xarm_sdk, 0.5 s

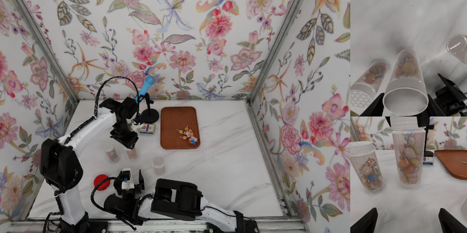R 230 137 59, 99 9 -14, 9 -100 -4, 82. L 323 146 161, 1 -1 -100, -57 -82 0, 55. Camera -131 -63 894, 64 -1 -76, -1 -100 0
right.set_servo_cartesian([229.6, 137.0, 58.7, -165.7, -81.8, -9.0])
right.set_gripper_position(743)
left.set_servo_cartesian([323.2, 145.9, 160.8, 180.0, -0.7, -35.0])
left.set_gripper_position(502)

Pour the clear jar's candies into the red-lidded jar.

right.set_servo_cartesian([243.5, 142.2, 61.7, -185.6, -82.6, 10.4])
right.set_gripper_position(733)
left.set_servo_cartesian([319.8, 147.9, 156.1, 179.6, 0.4, -34.5])
left.set_gripper_position(361)
